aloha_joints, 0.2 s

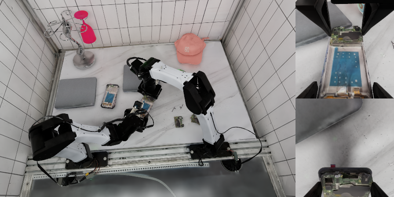R joints 42 122 102 -70 0 72, 299 -28 77, -2 -1 -100, -49 -87 2, 63. L joints -69 83 22 24 -34 -22, 206 28 70, 75 -43 -51, -50 -86 -1, 73. Camera -161 7 901, 47 -2 -88, -8 -100 -1
[-1.197, 1.449, 0.384, 0.416, -0.585, -0.380, 0.79, 0.735, 2.131, 1.782, -1.230, 0.000, 1.251, 0.68]

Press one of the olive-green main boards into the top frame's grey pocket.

[-1.201, 1.449, 0.381, 0.431, -0.596, -0.383, 0.34, 0.735, 2.155, 1.786, -1.233, -0.001, 1.251, 0.24]
